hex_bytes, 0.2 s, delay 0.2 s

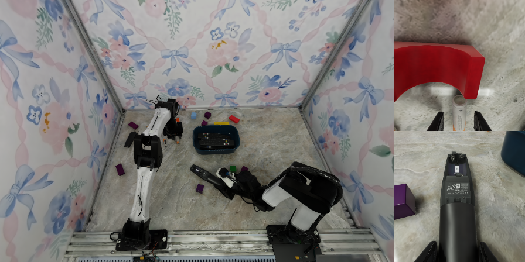R 85 864 348, -72 51 48, 55 0 83, 39. L -131 859 611, 14 99 2, 98 -14 15, 32. Camera 882, -2 80 61, 100 2 0

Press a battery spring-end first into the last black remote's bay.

800800800800800800FFF7FF7FB7E3800800800FFF
